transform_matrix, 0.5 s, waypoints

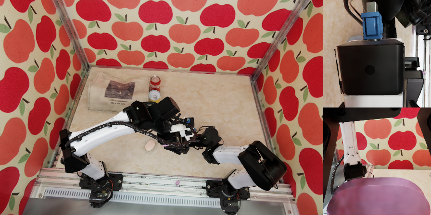R 141 5 204, -11 99 9, 99 11 -2, 58. L 147 -28 260, 10 -53 -84, -99 -11 -6, 59. Camera -182 24 974, 54 1 -84, 6 -100 2
right matrix: 0.031 0.993 -0.112 0.141 -0.084 0.114 0.990 0.005 0.996 -0.021 0.087 0.204; gripper: 0.058
left matrix: 0.061 -0.993 0.104 0.147 -0.840 -0.108 -0.532 -0.028 0.539 -0.055 -0.840 0.260; gripper: 0.059

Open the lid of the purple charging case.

right matrix: 0.018 0.993 -0.113 0.140 -0.095 0.115 0.989 0.004 0.995 -0.007 0.096 0.207; gripper: 0.045
left matrix: 0.086 -0.993 0.083 0.144 -0.859 -0.116 -0.499 -0.027 0.505 -0.028 -0.863 0.251; gripper: 0.074
